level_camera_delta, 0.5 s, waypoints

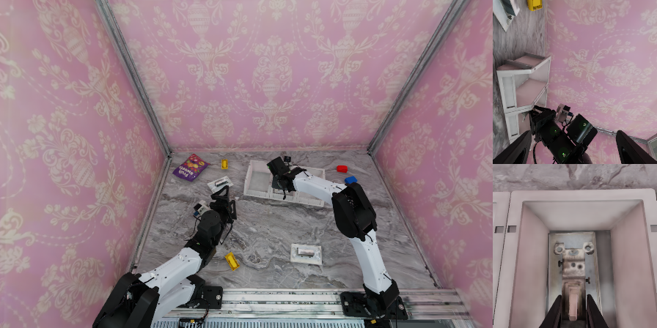R 150 835 604, 10 81 58, 98 2 -19, 22. L -86 702 448, 27 11 96, -20 -97 17, 80. Camera 897, -2 76 65, 100 3 0

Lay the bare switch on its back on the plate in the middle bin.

R502529505496500498478 L500500500500500500499
